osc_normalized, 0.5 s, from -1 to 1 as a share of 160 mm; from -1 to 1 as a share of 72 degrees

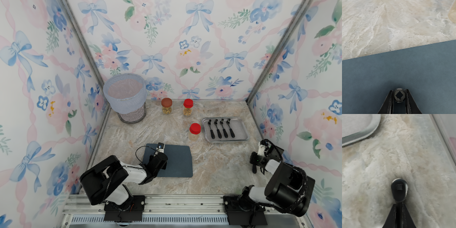R 244 -452 22, 53 -18 -83, -32 -95 0, 10. L 254 128 28, 75 -19 -64, -25 -97 -1, 16. Camera -117 74 901, 63 0 -78, 0 -100 1

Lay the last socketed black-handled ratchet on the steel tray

[0.000, 0.000, 0.000, 0.000, 0.000, 0.000, 1.00, 0.021, -0.012, 0.061, 0.080, 0.313, -0.001, 1.00]
